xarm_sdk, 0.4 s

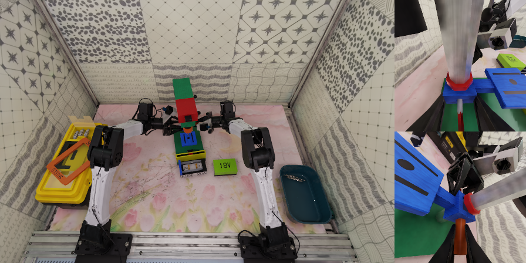R 536 -20 82, 12 96 -26, 63 13 76, 17. L 523 51 86, 18 -95 -27, -98 -18 0, 48. Camera -120 -50 883, 60 2 -80, 2 -100 0
right.set_servo_cartesian([536.5, -20.3, 82.2, 109.0, -36.2, 161.3])
right.set_gripper_position(152)
left.set_servo_cartesian([523.4, 51.0, 85.8, 179.9, -74.5, -79.5])
left.set_gripper_position(440)

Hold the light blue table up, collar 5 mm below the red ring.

right.set_servo_cartesian([536.5, -20.3, 82.2, 109.0, -36.0, 161.4])
right.set_gripper_position(94)
left.set_servo_cartesian([523.9, 51.6, 78.8, 180.0, -74.5, -79.4])
left.set_gripper_position(553)
